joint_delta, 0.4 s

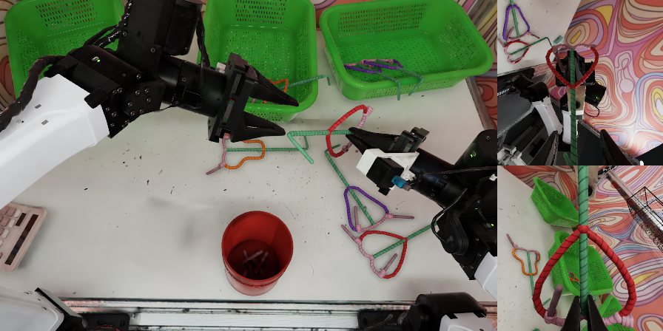R joints 2 51 23 16 -47 -60, 277 -174 220, 64 75 -13, 54 -34 77, 7. L joints -35 91 82 -27 56 -92, 258 -45 300, -10 -94 -33, 51 -33 79, 38. Camera -16 15 690, 45 -3 -89, -1 -100 3

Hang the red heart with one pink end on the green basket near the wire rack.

R502500498497504499497 L492503489496513489501
